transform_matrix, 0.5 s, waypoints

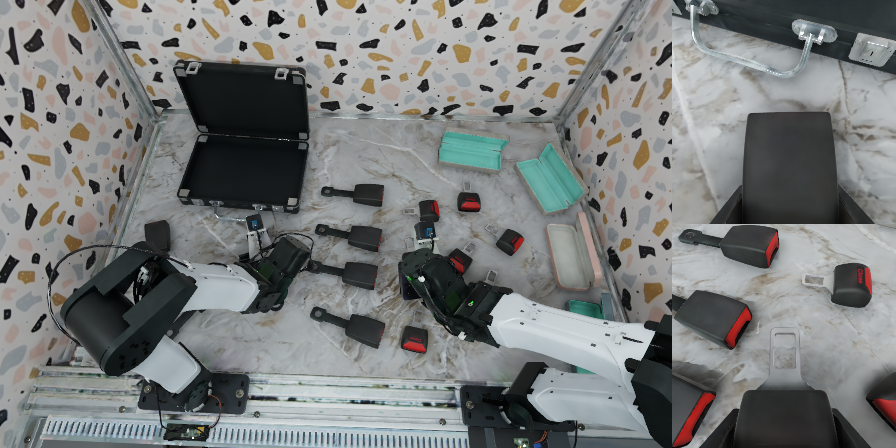R 258 -118 78, 74 14 -66, 20 -98 2, 51. L 295 215 17, 71 30 -63, 36 -93 -3, 48. Camera -94 32 823, 51 2 -86, 5 -100 0
right matrix: 0.646 0.199 0.737 0.258 0.143 -0.980 0.138 -0.118 0.749 0.016 -0.662 0.078; gripper: 0.051
left matrix: 0.601 0.359 0.714 0.295 0.203 -0.933 0.298 0.215 0.773 -0.035 -0.633 0.017; gripper: 0.048

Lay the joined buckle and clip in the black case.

right matrix: 0.591 0.442 0.674 0.257 0.296 -0.897 0.329 -0.111 0.750 0.005 -0.661 0.082; gripper: 0.010
left matrix: 0.619 0.183 0.764 0.291 0.104 -0.983 0.151 0.199 0.779 -0.014 -0.627 0.085; gripper: 0.006
